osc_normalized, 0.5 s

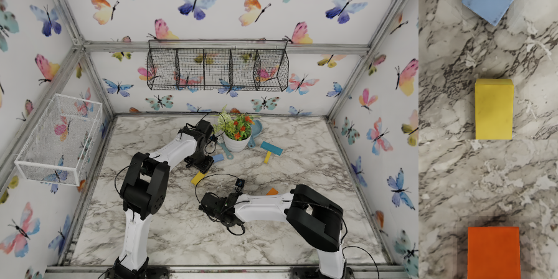R 249 -30 17, 53 -21 -82, -36 -93 1, 28. L 399 102 69, 16 -11 -98, -59 -81 0, 54. Camera -101 85 885, 62 -2 -79, -1 -100 2

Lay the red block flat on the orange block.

[-0.064, -0.171, 0.547, 0.019, 0.004, -0.302, 1.00, 0.000, 0.000, 0.000, 0.000, 0.000, 0.000, -0.23]
